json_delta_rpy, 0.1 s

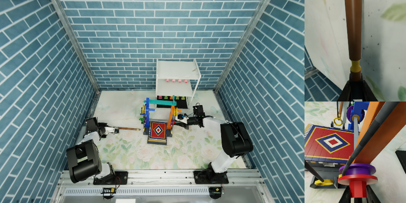R 337 -120 84, 19 85 -49, 97 -9 22, 24. L 320 390 43, 64 -4 -77, -77 7 -64, 18. Camera -122 58 892, 63 -1 -78, -1 -100 0

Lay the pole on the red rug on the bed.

{"right": {"grip": 0.00}, "left": {"position": {"x": 0.5, "y": 0.3, "z": 0.7}, "rotation": {"roll": -0.2, "pitch": 0.1, "yaw": 0.0}, "grip": 0.00}}
